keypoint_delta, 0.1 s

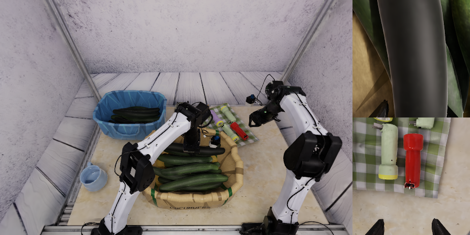R 393 627 517, -12 97 22, 89 1 45, 48. L 75 647 379, 16 99 -2, -13 0 -99, 50. Camera 803, 0 75 66, 100 1 0

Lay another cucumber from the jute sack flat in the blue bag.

R500500500504500502496500498 L498494496499500495500501504
